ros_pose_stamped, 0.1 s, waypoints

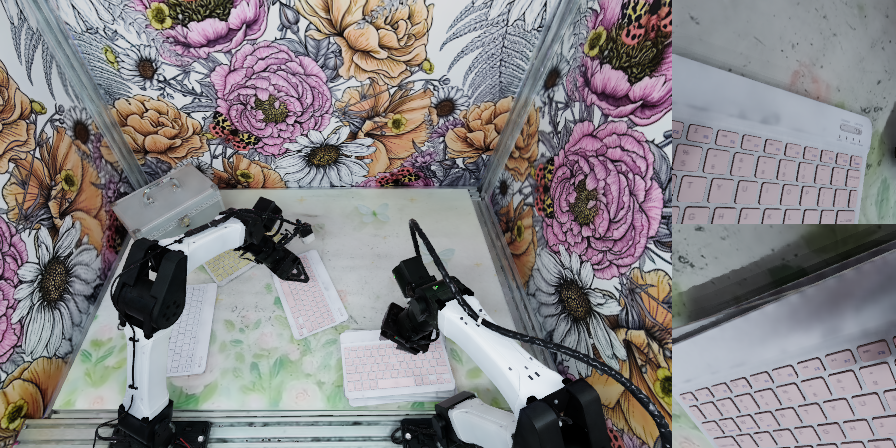R 174 -190 102, 7 30 -95, -40 -87 -30, 40. L 357 22 79, -13 -64 -76, -71 -47 52, 40. Camera -147 -66 877, 65 0 -76, -1 -100 0
right_pose: {position: {x: 0.1735, y: -0.1898, z: 0.1018}, orientation: {x: -0.966, y: 0.206, z: -0.002, w: 0.154}}
right_gripper: {position: 0.0397}
left_pose: {position: {x: 0.3569, y: 0.0223, z: 0.0791}, orientation: {x: 0.855, y: -0.384, z: 0.076, w: 0.339}}
left_gripper: {position: 0.0403}

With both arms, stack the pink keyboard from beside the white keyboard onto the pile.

right_pose: {position: {x: 0.2040, y: -0.1355, z: 0.1039}, orientation: {x: -0.949, y: 0.268, z: -0.034, w: 0.162}}
left_pose: {position: {x: 0.3935, y: 0.0335, z: 0.0776}, orientation: {x: 0.833, y: -0.404, z: 0.106, w: 0.363}}
left_gripper: {position: 0.0398}
